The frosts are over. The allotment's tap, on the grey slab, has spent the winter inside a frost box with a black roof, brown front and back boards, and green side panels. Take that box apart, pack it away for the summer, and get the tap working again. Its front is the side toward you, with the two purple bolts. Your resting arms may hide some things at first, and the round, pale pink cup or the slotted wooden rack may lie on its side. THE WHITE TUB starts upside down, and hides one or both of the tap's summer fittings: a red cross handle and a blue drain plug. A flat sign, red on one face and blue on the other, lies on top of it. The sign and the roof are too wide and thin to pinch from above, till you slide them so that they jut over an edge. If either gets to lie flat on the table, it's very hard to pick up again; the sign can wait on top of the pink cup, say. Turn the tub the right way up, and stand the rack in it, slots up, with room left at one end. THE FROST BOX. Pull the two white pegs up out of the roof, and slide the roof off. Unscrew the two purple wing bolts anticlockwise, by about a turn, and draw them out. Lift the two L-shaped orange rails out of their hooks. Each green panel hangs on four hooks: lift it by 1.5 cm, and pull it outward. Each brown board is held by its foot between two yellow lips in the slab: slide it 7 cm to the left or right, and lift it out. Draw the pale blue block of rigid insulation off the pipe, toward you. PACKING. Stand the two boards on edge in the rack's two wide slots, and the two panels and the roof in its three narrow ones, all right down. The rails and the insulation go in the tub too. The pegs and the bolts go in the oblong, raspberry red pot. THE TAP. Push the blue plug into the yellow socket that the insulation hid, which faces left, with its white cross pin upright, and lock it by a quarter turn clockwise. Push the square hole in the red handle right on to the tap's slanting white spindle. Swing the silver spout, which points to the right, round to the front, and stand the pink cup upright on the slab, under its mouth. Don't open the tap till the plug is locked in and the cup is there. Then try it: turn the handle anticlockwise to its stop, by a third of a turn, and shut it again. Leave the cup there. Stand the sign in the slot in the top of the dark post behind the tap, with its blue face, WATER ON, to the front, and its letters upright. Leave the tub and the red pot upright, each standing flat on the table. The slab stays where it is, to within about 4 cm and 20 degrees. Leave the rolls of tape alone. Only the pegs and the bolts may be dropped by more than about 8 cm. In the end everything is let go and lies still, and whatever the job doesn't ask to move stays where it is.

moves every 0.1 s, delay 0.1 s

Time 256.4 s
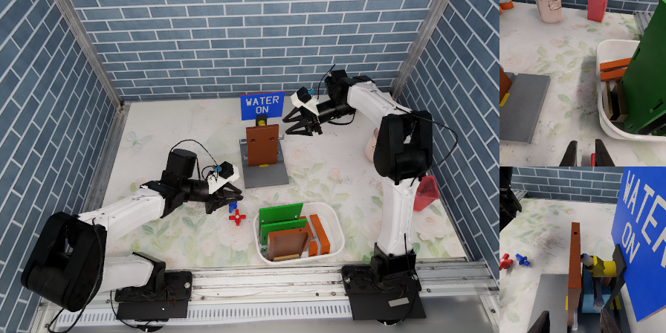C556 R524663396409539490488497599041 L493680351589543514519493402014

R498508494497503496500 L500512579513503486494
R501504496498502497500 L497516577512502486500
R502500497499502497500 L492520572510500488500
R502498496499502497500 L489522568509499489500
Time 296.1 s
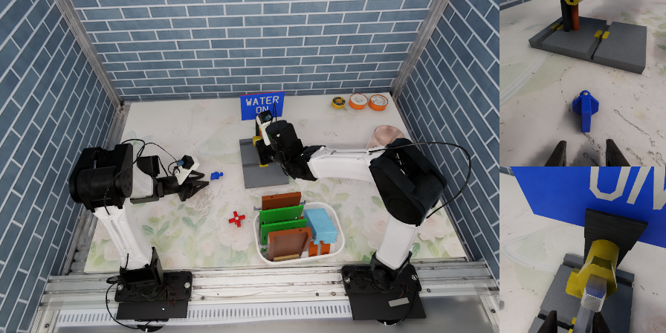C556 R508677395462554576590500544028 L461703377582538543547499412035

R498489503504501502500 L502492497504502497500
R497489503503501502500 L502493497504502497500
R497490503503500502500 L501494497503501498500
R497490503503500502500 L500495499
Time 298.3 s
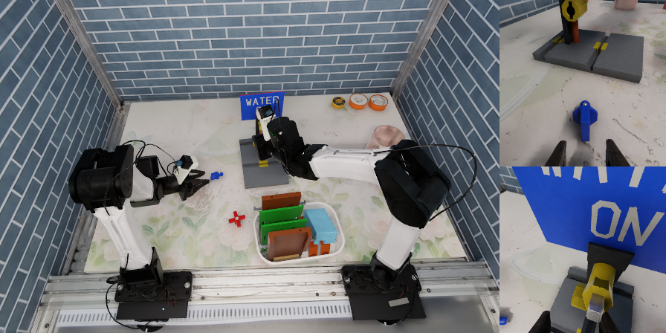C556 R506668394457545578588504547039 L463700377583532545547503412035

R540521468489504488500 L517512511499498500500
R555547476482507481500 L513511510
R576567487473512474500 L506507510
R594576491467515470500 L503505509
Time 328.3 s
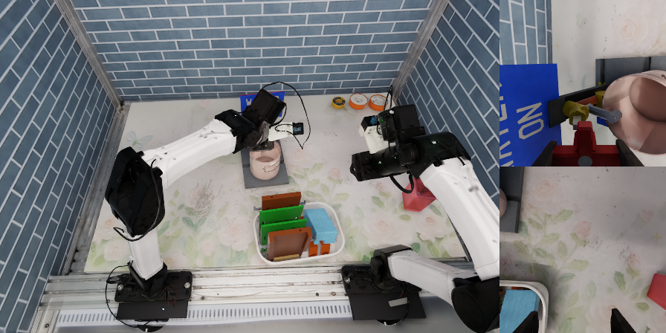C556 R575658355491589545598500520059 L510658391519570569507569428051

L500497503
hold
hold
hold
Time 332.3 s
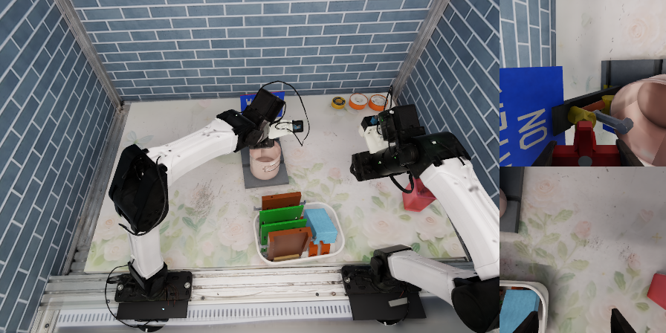C556 R575658355491589545598500520059 L511661395519569570508570429051

L501509509
L501504504
L502502502
L502502502
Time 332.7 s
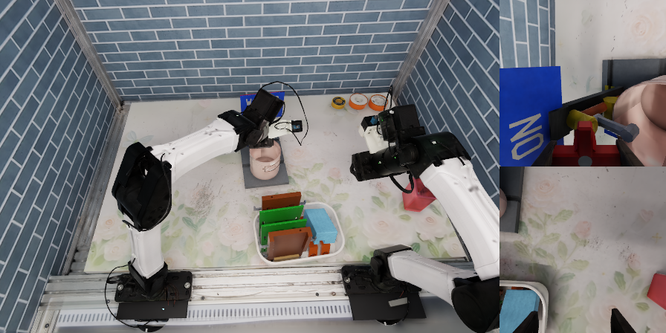C556 R575658355491589545598500520059 L510662397519568570508571429051

L502502502
L502502502
L502502502
L501502502
L502502502
L501498506502490489490
L501493509504480479490
L499494508505469467490
L498494507505461460490
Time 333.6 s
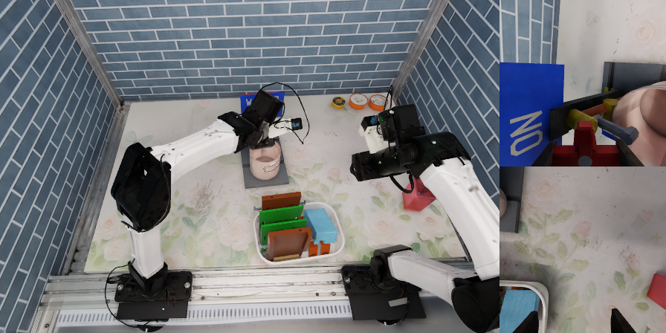C556 R575658355491589545598500520059 L510662397518566573520570431051

L497496505505456455490
L495497504504453453490
L493499503504452452490
L492501501503452452490
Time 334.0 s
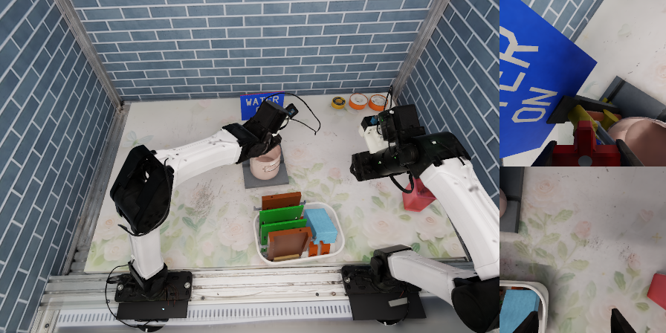C556 R575658355491589545598500520059 L510662397511557582568555452051

L490503500503451453490
L490506498503451454490
L490507497502451455490
L489508495501452456490
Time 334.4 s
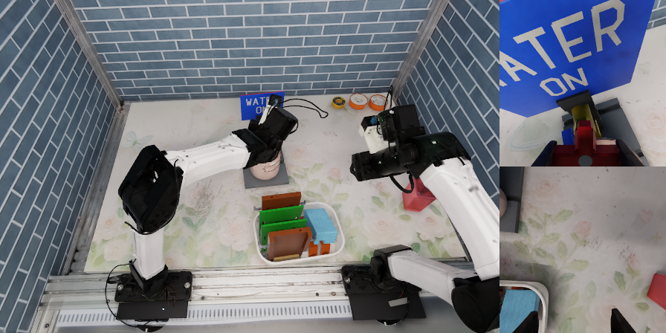C556 R575658355491589545598500520059 L510662397495549587599512499051

L492507496501456458490
L495505497501459461490
L497504497501466467490
L498503498501473473490
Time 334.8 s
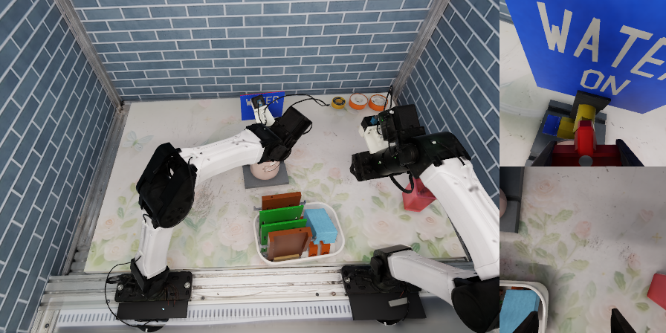C556 R575658355491589545598500520059 L510662397480551584589474537051

L499502499502480479490
L501502500501486485490
L501502500501491491490
L501501500500495494490
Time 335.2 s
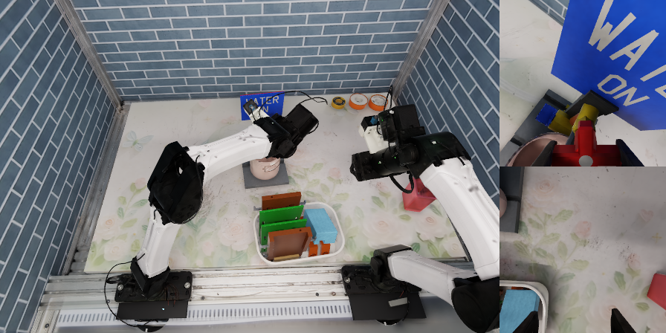C556 R575658355491589545598500520059 L509662397475553581576459550051

L501501500500497496490
L501501500499498497490
L501501500499498497490
hold
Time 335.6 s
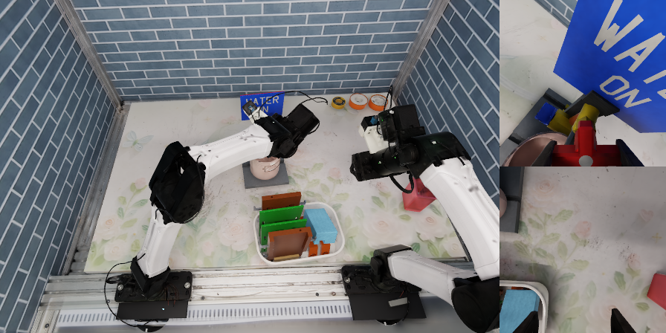C556 R575658355491589545598500520059 L509662397474553581575458551051

hold
hold
hold
L507497504501510506490
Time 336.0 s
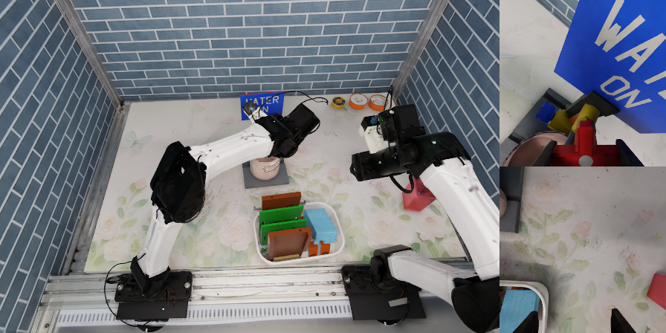C556 R575658355491589545598500520059 L509662397474553581575458551051

L513493507502520514490
L513494506500533528490
L512496504499542538490
L512498502498549544490
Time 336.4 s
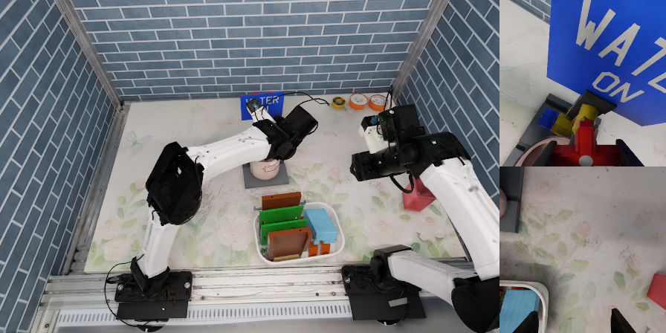C556 R575658355491589545598500520059 L510662397480550584590475536051

L511499501497553549490
L510501499496555552490
L509504498496556554490
L508506496496557555490
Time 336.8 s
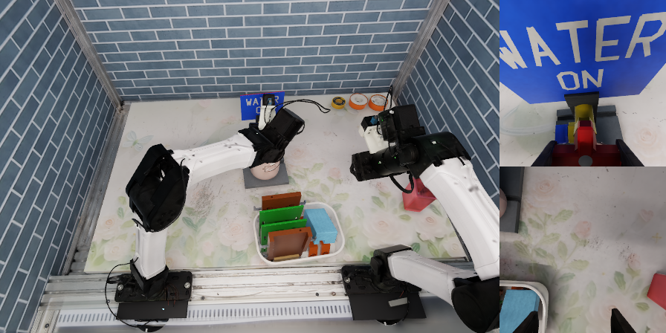C556 R575658355491589545598500520059 L510662397497550586598518493051

L506508495496557555490
L504509494495557555490
L502511493495557554490
L502509494496554551490
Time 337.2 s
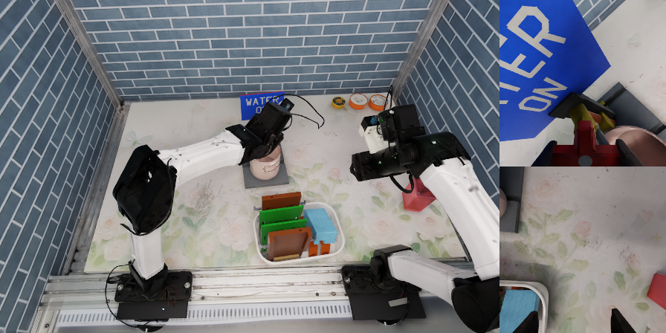C556 R575658355491589545598500520059 L510662397511558581566556450051

L501507496497551549490
L501506497498542541490
L501504498500535534490
L501503499501526525490
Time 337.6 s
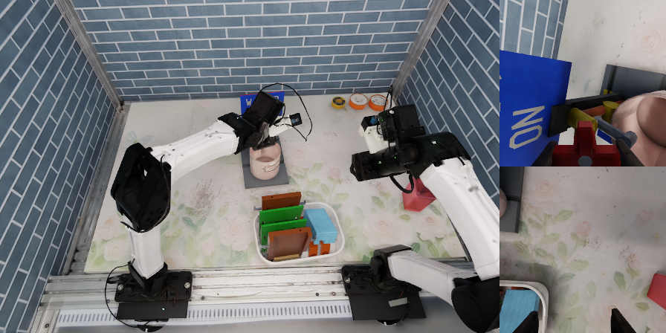C556 R575658355491589545598500520059 L510662397518568571518569430051

L502502500501520519490
L502502500502514513490
L502502500502510509490
L502501501502507506490
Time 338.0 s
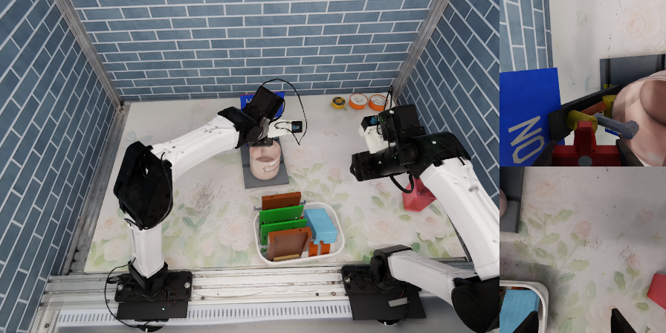C556 R575658355491589545598500520059 L510662397519571568502569428051

L502501501502506505490
L502501501502506505490
L502501501502506505490
L502501501501505504490
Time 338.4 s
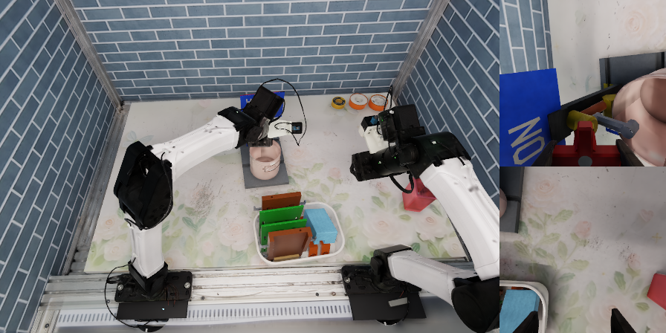C556 R575658355491589545598500520059 L510662397519571568500569428051

L502501501501505504490
L502501501501507506490
L502501501501508507490
L502501500502508507490
